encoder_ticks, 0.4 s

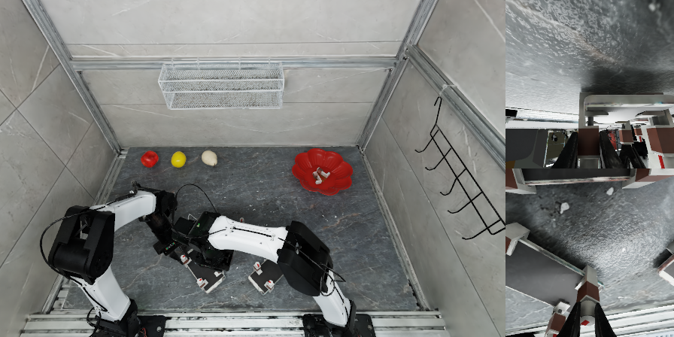R joints 67 118 96 -69 1 80, 159 52 75, 0 -2 -100, -24 -97 2, 14. L joints -13 102 60 -72 31 -48, 192 170 55, -45 -43 -78, 68 -74 2, 17. Camera -122 -57 879, 65 0 -76, -1 -100 0
2805,3391,3142,1261,2057,2953,14,1896,3211,2733,1233,2404,1496,17

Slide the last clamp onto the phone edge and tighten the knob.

2805,3400,3145,1259,2058,2944,40,1895,3221,2733,1232,2401,1494,40
